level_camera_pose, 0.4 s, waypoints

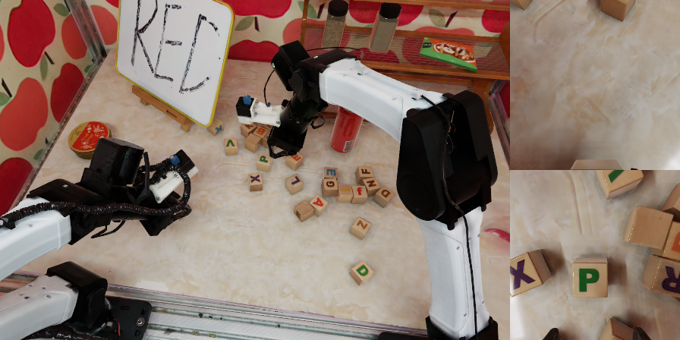R 45 611 491, -31 94 11, 28 -2 96, 45. L -152 622 351, 49 77 40, 62 1 -78, 30. Camera 695, 0 82 57, 100 0 0
R511653373469594511528498596045 L462656338549577540562501422030

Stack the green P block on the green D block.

R510655373468594509527500596045 L462656336550577540562500422018
